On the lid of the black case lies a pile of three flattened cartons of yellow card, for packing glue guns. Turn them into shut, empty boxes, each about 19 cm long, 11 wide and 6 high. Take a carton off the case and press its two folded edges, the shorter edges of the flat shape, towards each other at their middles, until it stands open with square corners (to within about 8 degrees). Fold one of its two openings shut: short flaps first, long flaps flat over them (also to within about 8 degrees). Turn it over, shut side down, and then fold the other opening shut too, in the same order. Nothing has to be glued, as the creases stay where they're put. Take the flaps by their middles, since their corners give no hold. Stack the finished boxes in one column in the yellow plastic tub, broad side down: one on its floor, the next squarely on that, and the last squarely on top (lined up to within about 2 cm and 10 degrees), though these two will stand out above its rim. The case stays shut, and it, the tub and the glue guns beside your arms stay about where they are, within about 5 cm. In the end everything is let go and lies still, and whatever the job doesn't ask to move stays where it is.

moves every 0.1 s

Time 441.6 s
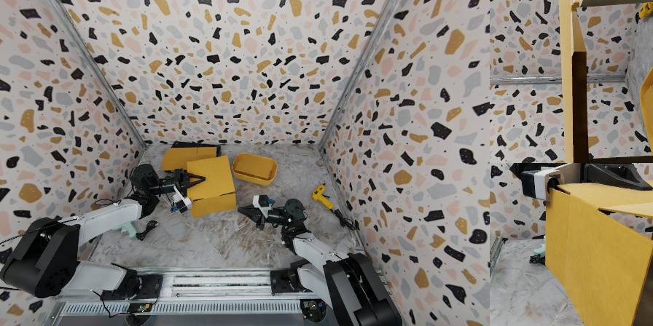C551 R494649313401500515515500599000 L464637340597501523499600498002

R477504518497504500500
R481501534499505500500
R482492544503505501500
R479485543506504502500
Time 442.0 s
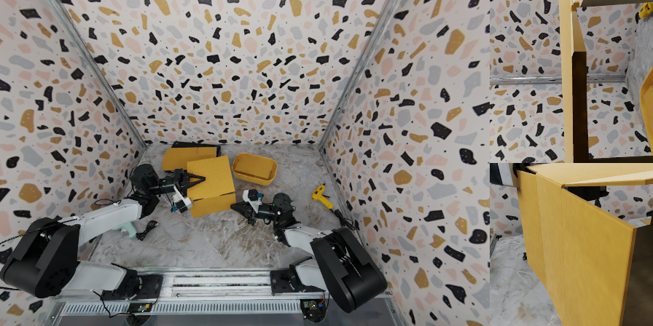C551 R487654321402505517518507598000 L464637340597501523499600498002

R475485537507502502500
R475487526507501502500
R478489519507502502500
R492489516506502502500
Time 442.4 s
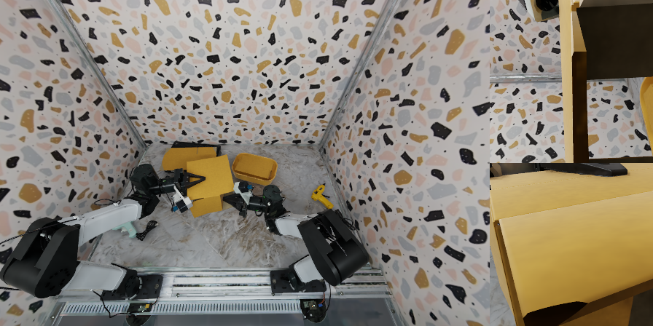C551 R479653328402505517518506598000 L464637340597501523499600498002

R503490516506502502500
R522489524505502502500
R536490530505501502500
R539486537505499502500
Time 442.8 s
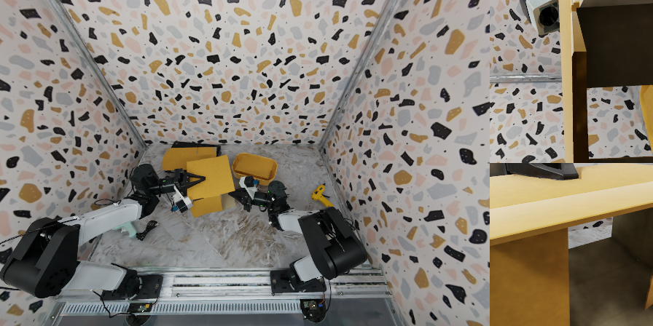C551 R487652336403504523523505597000 L464637340597501523499600498002

R533484538505496502500
R520484532505494502500
R513487525503494501500
R506492513502494501500
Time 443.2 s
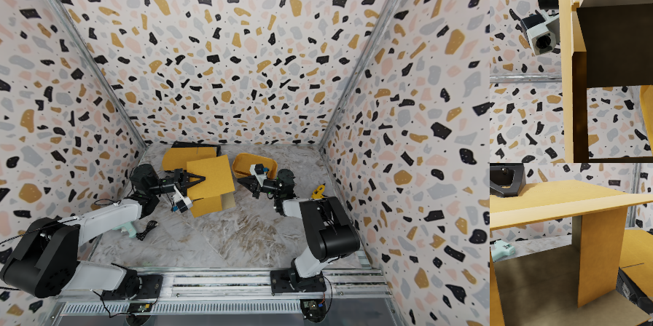C551 R494648347403501522522502597000 L464637340597502523499600498002

R503494506501495500500
R501498502500497500500
R501498502
R502498503
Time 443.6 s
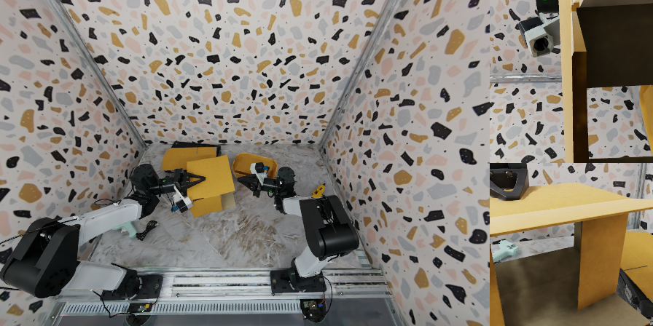C551 R494648347402501520520502598000 L464637340597502523499600497002

R502498503
R502498504
R501499503
hold
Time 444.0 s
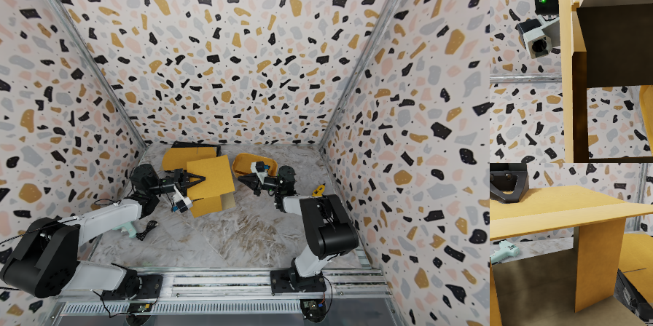C551 R494647348402501519519501598000 L464637340597502523499600497002

hold
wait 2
R500491501
R499481501
R498463502
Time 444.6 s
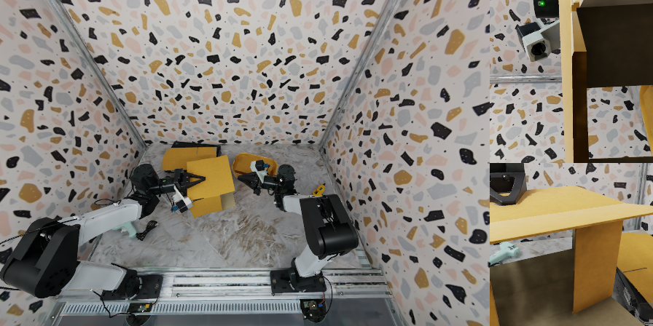C551 R494646349402502519519502598000 L464637340597502523499600497002

R497447500
R492444498
R487453496
R478476493495500500500
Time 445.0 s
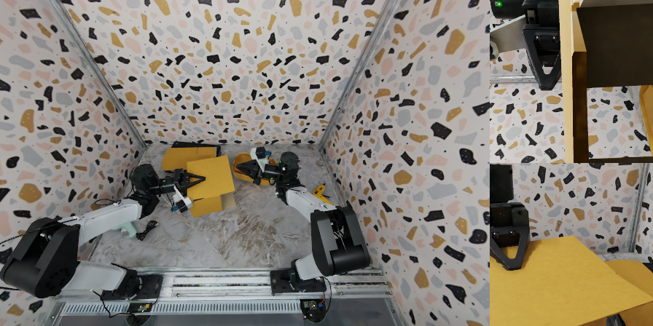C551 R492628349402500518518497598000 L464637340597502523499600497002

R471492492494501499500
R472508493495502499500
R477515495498503500500
R484525498500504500500
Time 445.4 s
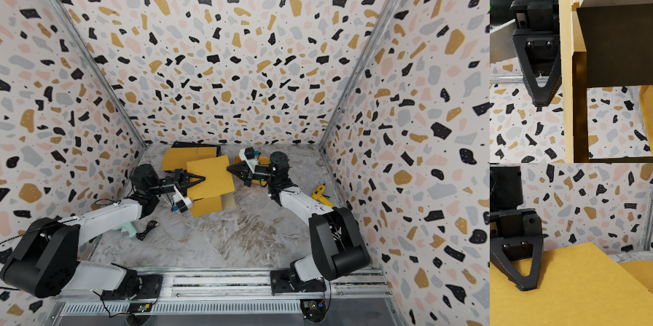C551 R484629346401501516516502599000 L464637340597502523499600497002

R487537499500504500500
R482539498500503500500
R476533495502502501500
R476519494504502501500
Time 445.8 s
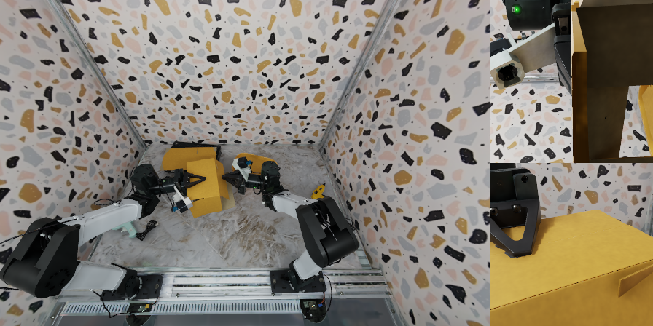C551 R477642345401503517517505598000 L464638340597502523499600497002

R480510494505503501500
R497504498504503501500
R510503500503502501500
R528507504502502501500
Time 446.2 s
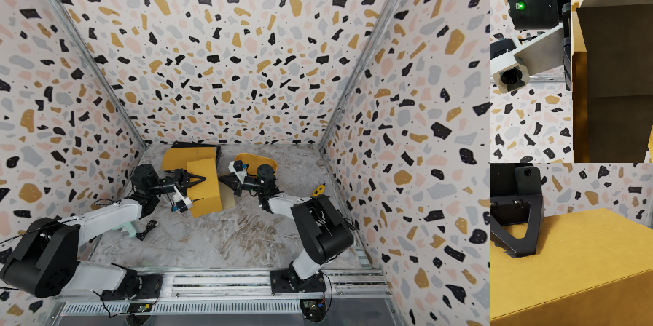C551 R475644345402502518518503598000 L464638340597502523499600497002

R542510506
R544521505
R538529500502497500500
R524545495501496500500
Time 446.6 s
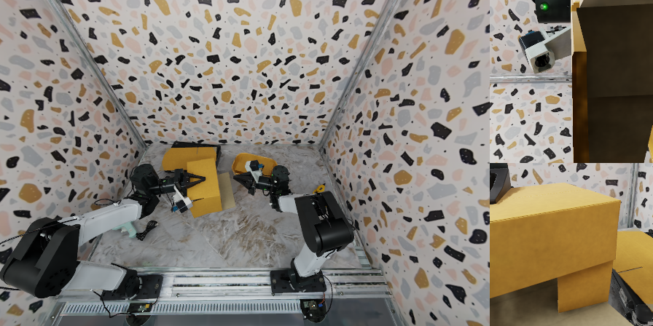C551 R490649350403502523523503597000 L464638340597502523499600497002

R516554492502495500500
R505554490504496501500
R499548490506497501500
R489530489508498501500
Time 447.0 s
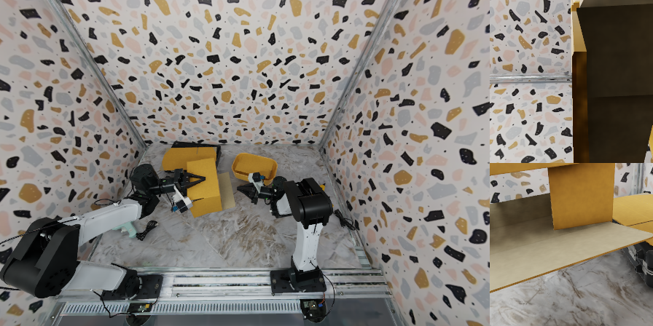C551 R493671350402504520520509597000 L464637340597502523499600497002

R481517488509499501500
R474500488509499501500
R470492489507500501500
R477479492505502501500
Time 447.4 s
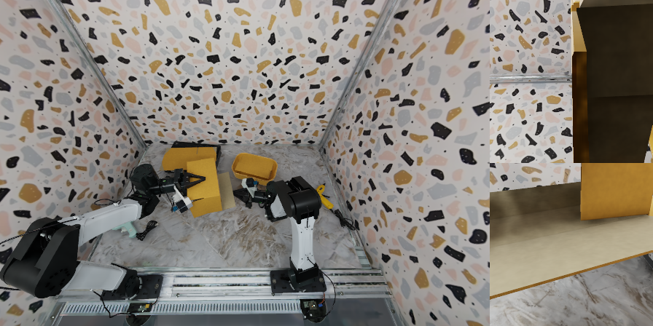C551 R485674346401502516516505599000 L464637340597502523499600497002

R484467496504503501500
R488456498504504500500
R488454498502503500500
R482465495
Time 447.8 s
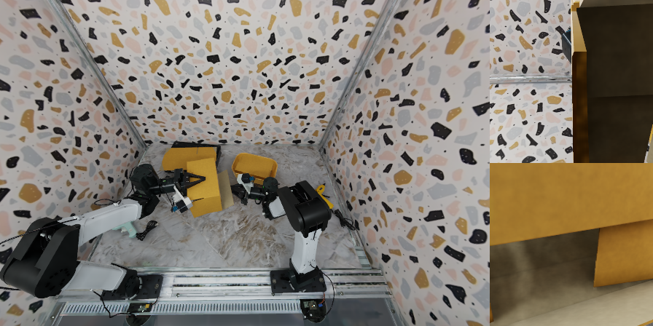C551 R481662345402500517517501598000 L464637340597501523499600498002

R477475495
R480484496
R485489498
R492493499
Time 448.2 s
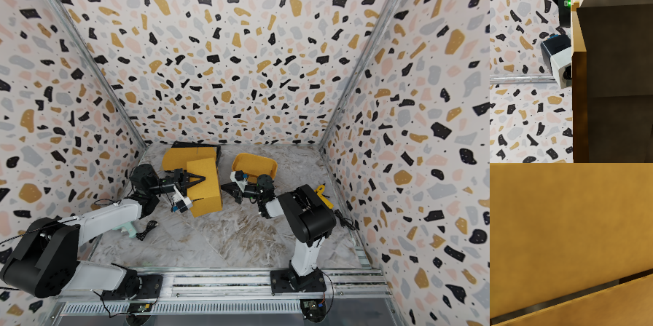C551 R475658344401502517517503598000 L464637340597501523499600498002

R496493500502503500500
R497492499502502500500
R498491499503502500500
R498491498503501501500
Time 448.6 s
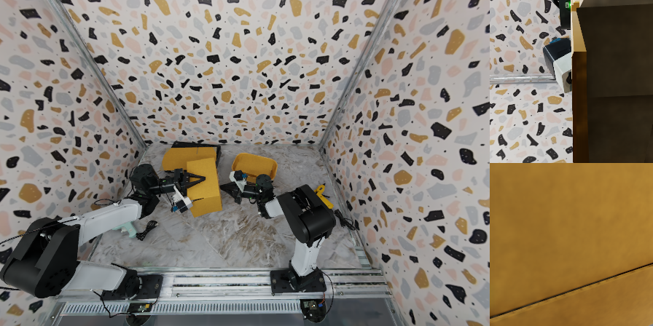C551 R475658344402503518519505598000 L464637340597501523499600498002

R498490498504501501500
R498491498504501501500
R499493498503500501500
R500496498
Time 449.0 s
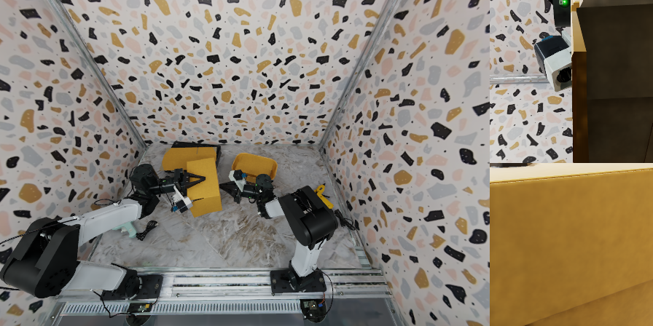C551 R474656344402502519520503598000 L464637340597501523499600498002

hold
hold
hold
hold
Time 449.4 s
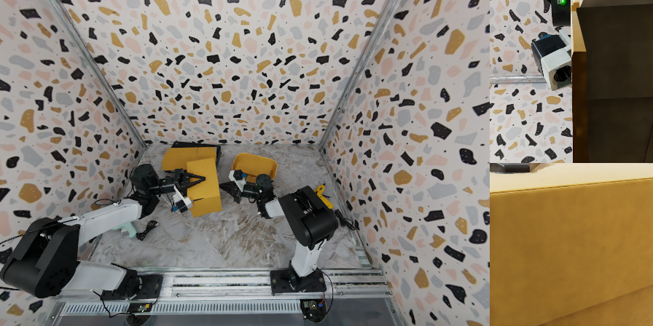C551 R474656344402502519519502598000 L464637340597502523499600497002

hold
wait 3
R506502501
R512502502 L500500501
R521502504 L501504501496497505499
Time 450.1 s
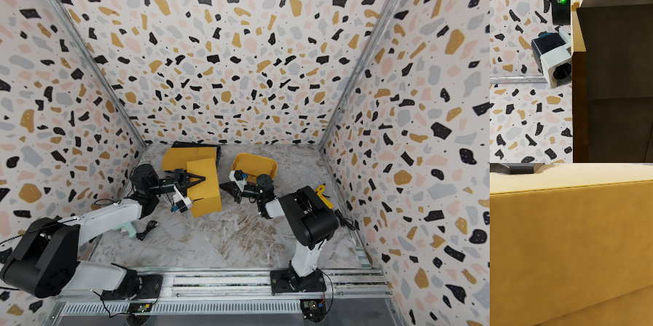C551 R476656344402501519519502598000 L464638340597502523499600497002

R527502505 L503508501492494509499
R530501504498501499500 L505513502486489516499
R528500501497500499500 L506519504482485522499
R526502495488504498500 L505528505477482527499
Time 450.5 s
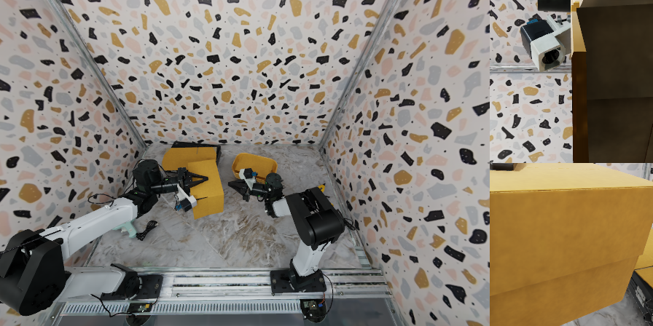C551 R485655346402501522522502598000 L467637340594516530487598485002

R525507491479508497500 L502538505473481531499
R522513484468513495500 L499545504471479533499
R520517482461517494500 L497547503470478535499
R518524482455521493500 L496550503468477536499
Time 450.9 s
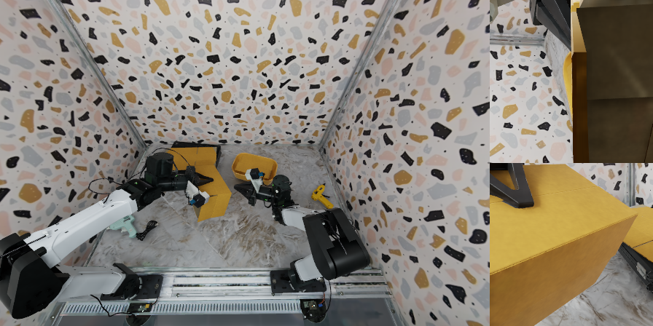C551 R490652341405508529530515594000 L471641341582543537470588464002

R516532481451523492500 L494552503467476536499
R514539478448524492500 L491552501467476536500
R513542475447525491500 L490549498467476536500
R515543473447525491500 L489546496468476536500
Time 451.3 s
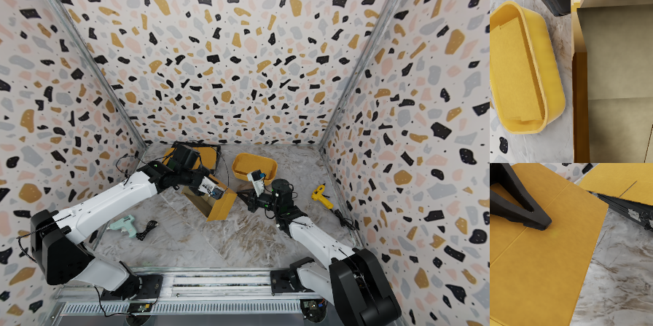C551 R494655334414529543551547572000 L475651342553579531455557431002

R517541472447526490500 L488544494468476536500
R514534470449524492500 L486541496470475536499
R511525468452522493500 L484539501473474535499
R508518467457519495500 L481539504479476532499
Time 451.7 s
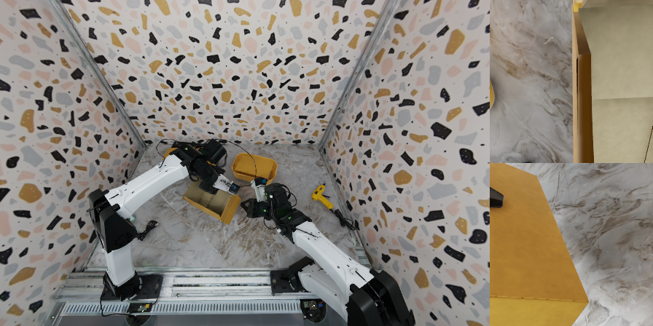C551 R498663327427553543568563536000 L478657342527595514456526414002

R509514470462518495500 L481540498480480528499
R514517473463520493500 L479544487482487522499
R515517473463521493500 L483547486486492516499
R513514477469518493500 L486555486490496511499
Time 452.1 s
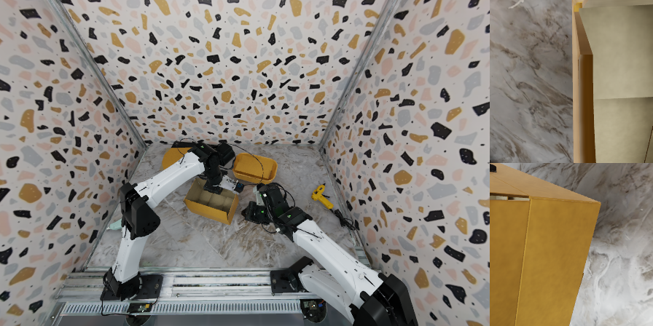C551 R500666318437570532574567501000 L474669343506600503468505405002

R511512481474516494500 L490564490493498508499
R509510487481511495500 L496558495496499504499
R507507492487508496500 L501545501
R505504496492505497500 L504530504
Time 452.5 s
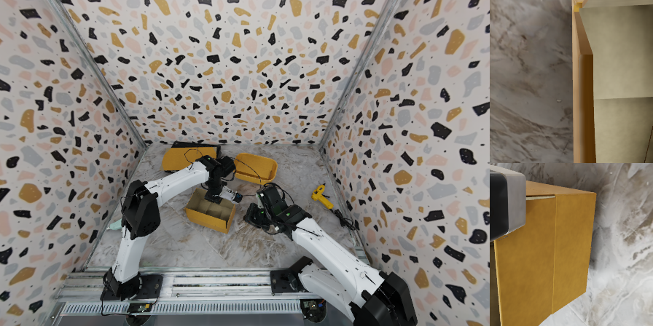C551 R502669314441577526576563484000 L472685341501600498469499405002

R503502498495503497500 L502524502
R503500499496502498500 L499518500
R502500500497502498500 L497515497498499502499
R502500500498502498500 L496513496497499503499
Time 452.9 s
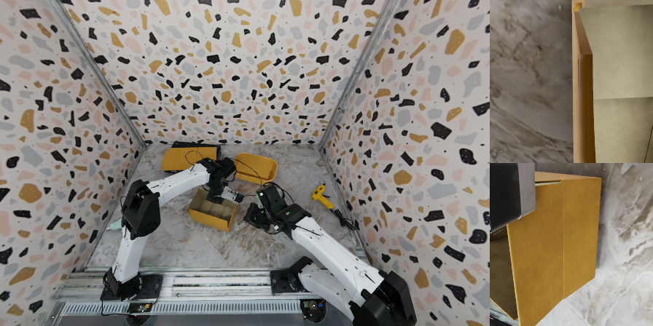C551 R502669314443578525576562481000 L474687342504600501469502405002

L494512494497500504499
L494512494496500504499
L494512493496500504499
L494512494496500503499
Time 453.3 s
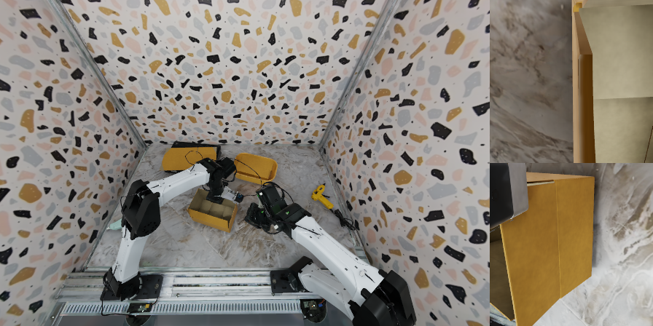C551 R503669314444579525577560479000 L474687343504600501470503405002

L495511494496500503499
L497509496497500502499
L498508496497500502499
L498508496497500502499
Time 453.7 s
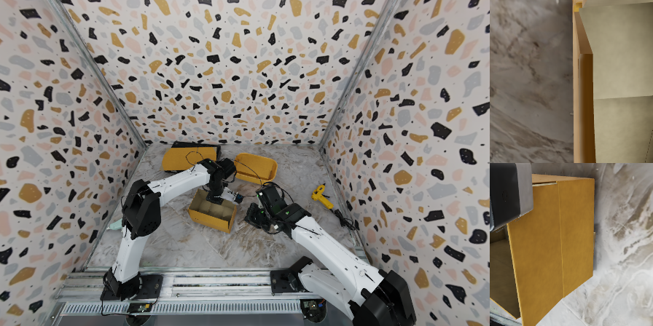C551 R503669314444579525577560479000 L473688342502600501470502405002

L498507496497500501499
L499504495
L499504495
L500504495
L500503495
L500503495
L499503496
L499502496
L499502496
L500502495
L500502495
L499502495
L499502496
L499502496
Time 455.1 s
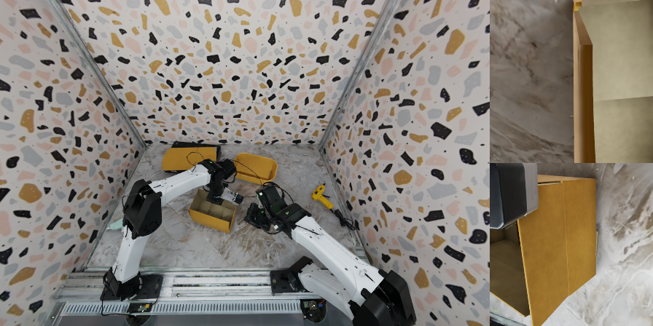C551 R503669314444579525577560479000 L473689342501600501469501405002

L500501496498500500532
L500500497498500500532
L500494500499500500520
L502483508503500498500
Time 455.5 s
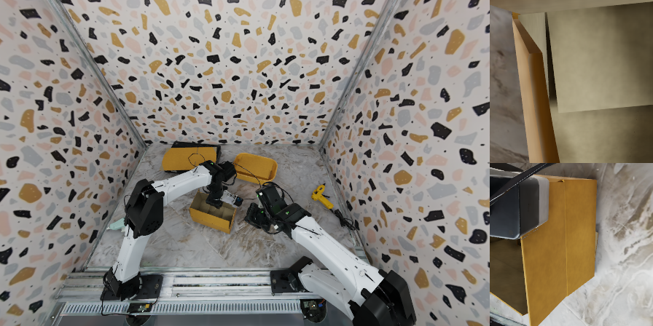C551 R503669314444579525577560479000 L472692339500600494470494405033

L505467512504501496500
L506452512504501493500
L504433513504501491500
L501420514505501489500
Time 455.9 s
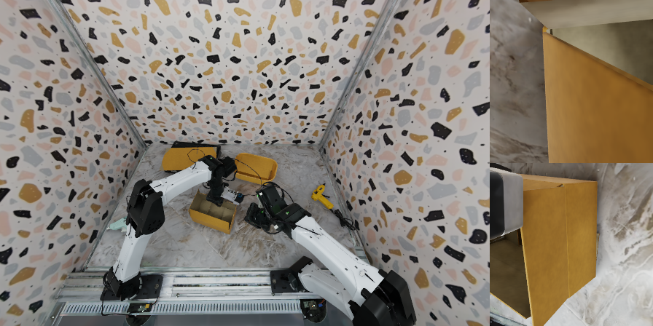C551 R503669314444579525577561479000 L474683339505599490470492405033

L491423513504497491500
L482432509503494493500
L468449503497483495500
L460456500493474494500
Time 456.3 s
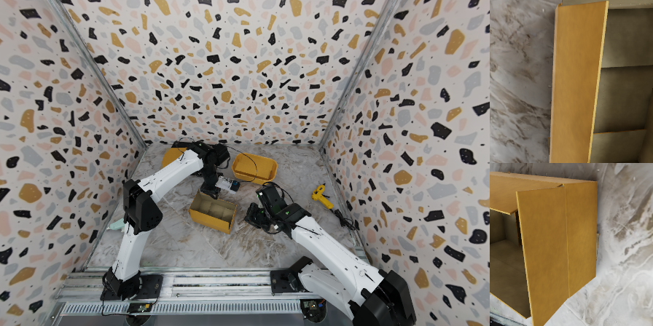C551 R503669314444579525577561479000 L470671340511598483480486403033

L452460500490461492468
L447459499489453490468
L447460498489448489488
L450463500490446488500
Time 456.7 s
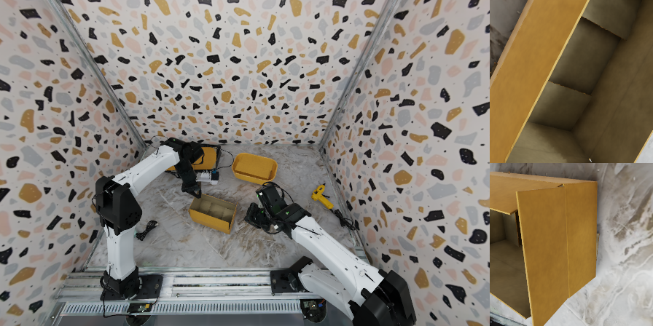C551 R503669314444579525577561479000 L451668336526591469526462411000

L455471505491446489500
L458477509491447490500
L466488515492451491500
L471497519494454492500
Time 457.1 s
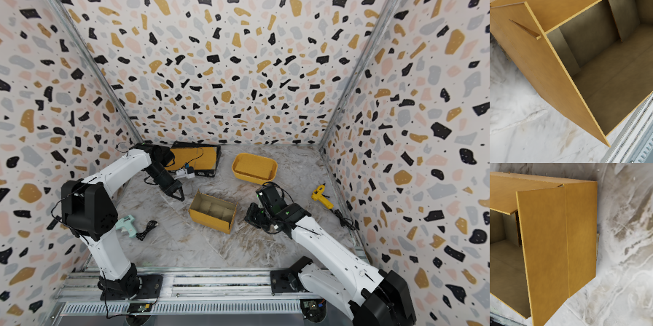C551 R503669314444579525577561479000 L436669333549581469564442449000

L480498521498464494500
L486495522503472496500
L493487523509483498500
L496483519512491499500
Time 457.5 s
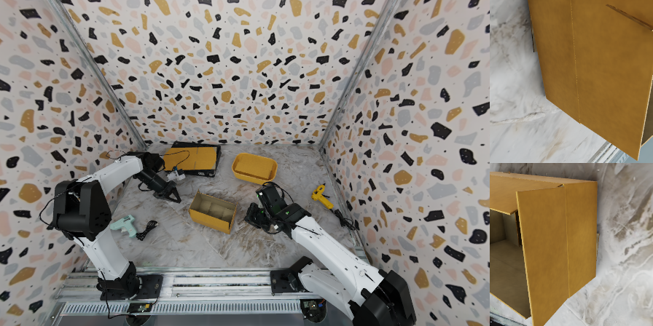C551 R503669314444579525577561479000 L432674334560575474572434477000

L497479517514496500500
L496479515515498501500
L495480514515499502500
L494480513515499502500
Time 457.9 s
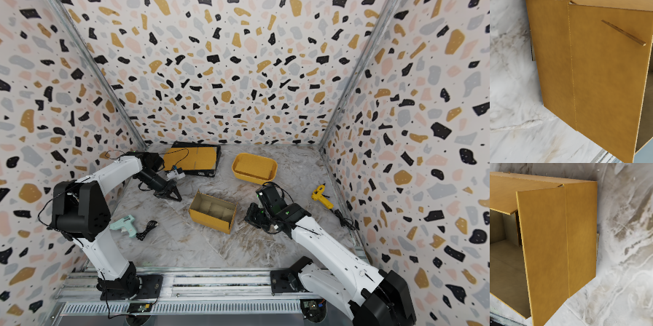C551 R503669314444579525577561479000 L433672336562575478572434477000

L495482512513500502500
L495487509509500502500
L496495506505501503500
L497499505503501502500
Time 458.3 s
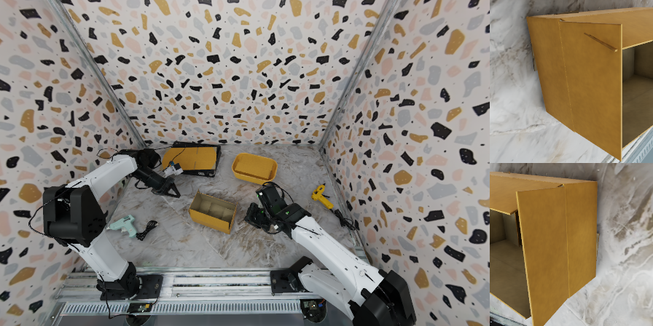C551 R503669314444579525577561479000 L432669338561577484573437472000

L498500503
hold
hold
hold
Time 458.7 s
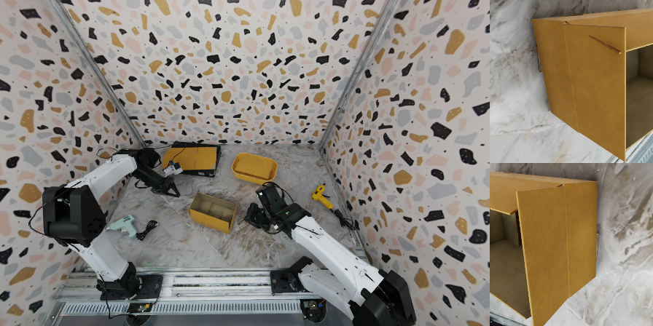C551 R503669314444579525577561479000 L431669338560578485573438472000

hold
hold
R492499503 L509499499
R485498505 L517499498
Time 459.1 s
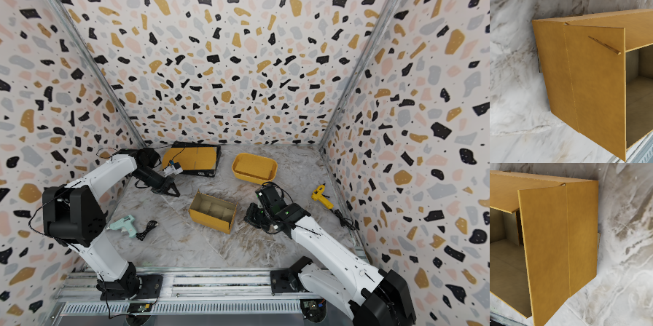C551 R501669314444579524577560480000 L431669339560578486573438471000

R469497511 L536497497
R459496516 L552495495
R450496520499503501500 L563494494
R447495523500505502500 L566493495499496499500
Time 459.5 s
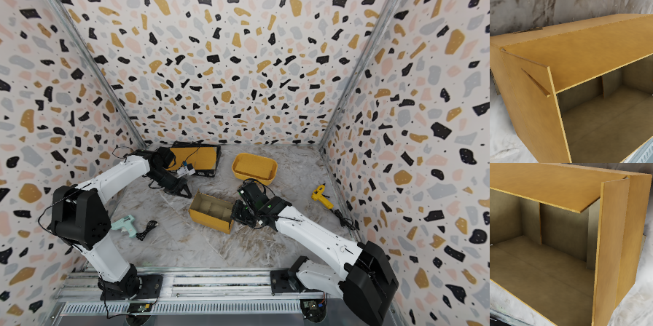C551 R487668317444580521579559483000 L447668336559579483573439468000

R452502523500506502500 L560499498499494499500
R457509521500506502500 L555504500500494499500
R466521517500506501500 L545516501500494499500
R472527514500506501500 L537528501499494499500
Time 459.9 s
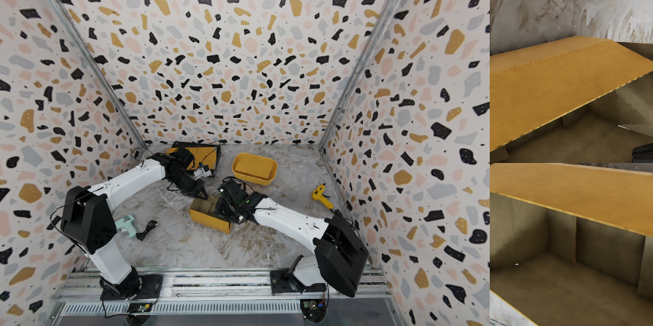C551 R473672321444580522578560482000 L464668335560579485572439467000

R479523507500505501500 L527532505498495500500
R484517502501504501500 L520531508497496501500
R490510494500504501500 L515524516497496501500
R493509488500504500500 L513517518498497501500
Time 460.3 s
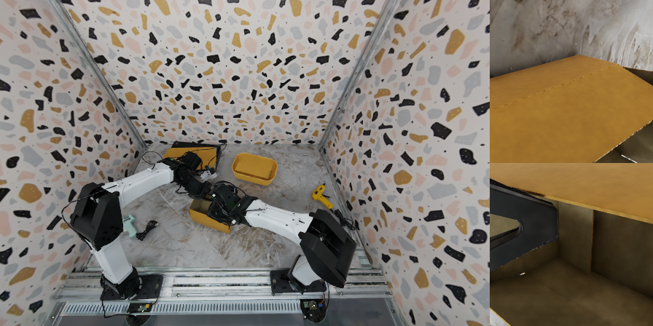C551 R467675321443578524577562483000 L469675337560578485573438470000

R500509489498504499500 L509508516
R506508490497504498500 L505505510
R518498497497504498500 L494497501
R527488500498503498500 L485489497497499502500
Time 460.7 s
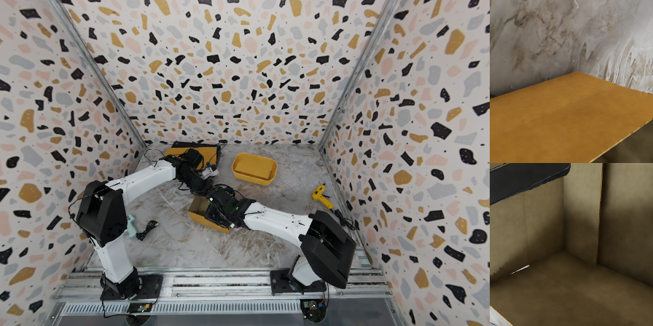C551 R466674319442578525576562483000 L469673340561578486573438470000

R540481500498503498500 L470483495497499502500
R549480500497502497500 L460476493
R559491493496500496500 L448478494
R565503485495499495500 L442484494
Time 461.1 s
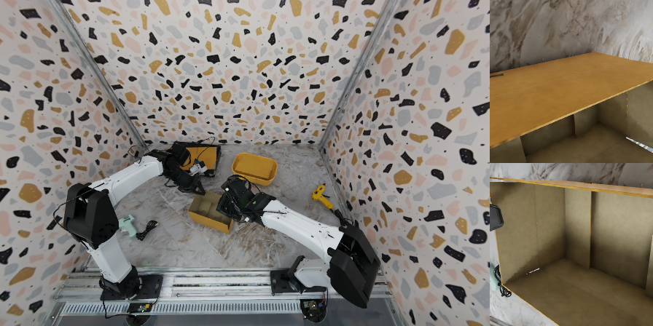C551 R479664322442576530574565481000 L456667341560579488575439473000

R567514478494497495500 L441494494499503500500
R565518475494497495500 L443501493497504499500
R551517478494496496500 L456503490497505499500
R539515479494495497500 L468503489497506499500
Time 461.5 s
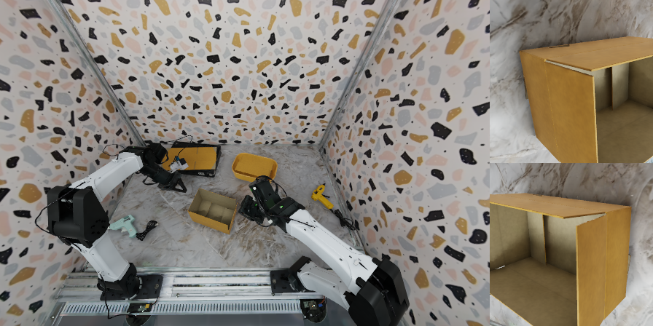C551 R498664320444577531575563479000 L437666343560580490575440473000

R521514482494495498500 L485503488497506499500
R511514484494495498500 L496503489497505499500
R505513487495496498500 L501503492497503499500
R504512489495498499500 L502503494497502499500
